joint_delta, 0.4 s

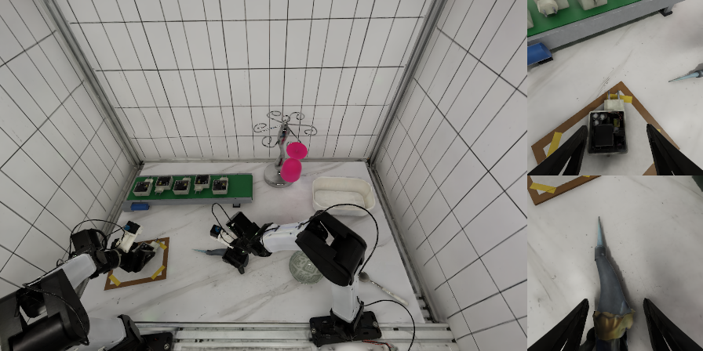R joints 47 106 55 -5 -10 -13, 269 34 30, 25 53 -81, 90 -43 0, 71. L joints 27 79 32 -19 36 49, 286 335 57, 56 -39 -73, -52 -85 4, 78. Camera -135 -68 860, 67 -4 -74, -9 -100 -2

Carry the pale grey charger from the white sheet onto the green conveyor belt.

R497502499511487493501 L498511507512472496500
